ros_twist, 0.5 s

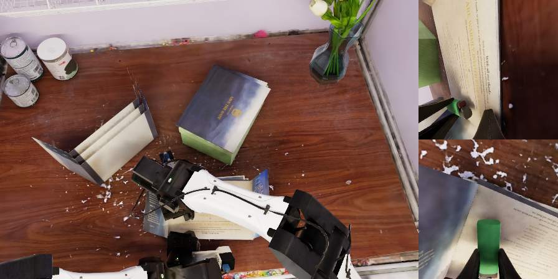R 238 75 38, 16 5 -99, 37 -93 1, 23. L 163 58 22, 69 -15 -71, -71 8 -70, 0. Camera 9 -6 874, 43 2 -90, 1 -100 -2

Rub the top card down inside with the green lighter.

right_twist: {linear: {x: -0.013, y: -0.074, z: -0.033}, angular: {x: -0.26, y: 0.08, z: -0.03}}
right_gripper: {position: 0.000}
left_twist: {linear: {x: -0.017, y: 0.037, z: -0.032}, angular: {x: 0.16, y: 0.10, z: -0.01}}
left_gripper: {position: 0.000}
